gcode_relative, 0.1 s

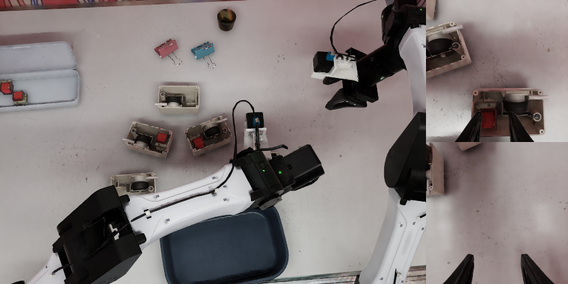R 442 -281 100, -1 50 -87, 100 -1 -1, 53. L 290 -114 64, 52 -1 -85, 6 -100 5, 29. Camera 10 -15 878, 38 -2 -93, 1 -100 2

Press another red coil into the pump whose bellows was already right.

T1 G91 G1 X0.0 Y0.0 Z0.0 A0.0 B0.0 C0.0 S53.1
T2 G91 G1 X0.4 Y-0.7 Z6.9 A0.0 B0.0 C0.0 S27.8
